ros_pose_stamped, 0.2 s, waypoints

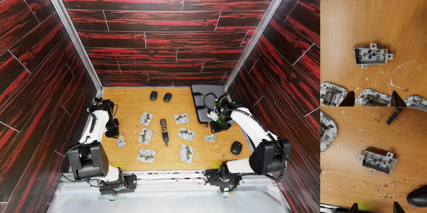R 227 -288 132, -1 0 -100, 24 -97 -1, 40. L 248 324 127, -3 0 -100, 99 16 -3, 39. Camera -109 90 862, 60 -5 -80, -7 -100 1
right_pose: {position: {x: 0.2273, y: -0.2878, z: 0.1318}, orientation: {x: -0.993, y: -0.122, z: 0.003, w: 0.002}}
right_gripper: {position: 0.0399}
left_pose: {position: {x: 0.2484, y: 0.3239, z: 0.1266}, orientation: {x: -0.650, y: -0.760, z: 0.009, w: 0.011}}
left_gripper: {position: 0.0389}

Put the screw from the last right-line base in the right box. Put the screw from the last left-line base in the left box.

right_pose: {position: {x: 0.2271, y: -0.2884, z: 0.1332}, orientation: {x: -0.993, y: -0.122, z: 0.001, w: -0.001}}
right_gripper: {position: 0.0398}
left_pose: {position: {x: 0.2500, y: 0.3233, z: 0.1328}, orientation: {x: -0.650, y: -0.760, z: 0.005, w: 0.004}}
left_gripper: {position: 0.0404}
